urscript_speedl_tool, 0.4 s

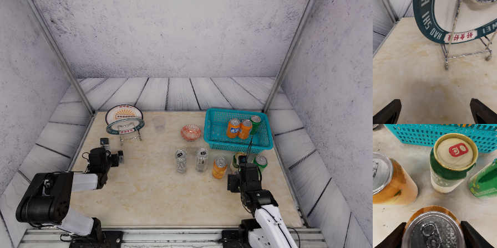R 228 790 370, 2 74 67, 100 -1 -2, 66. L -395 814 523, -13 50 86, 99 6 11, 88. Camera 884, 0 75 66, 100 1 0

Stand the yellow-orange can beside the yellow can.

speedl(in_tool([-0.001, 0.000, 0.000, 0.00, 0.01, 0.00]), a=5) # right
rq_move(183) # right
speedl(in_tool([0.000, 0.000, 0.000, 0.00, 0.00, 0.00]), a=5) # left
rq_move(0) # left
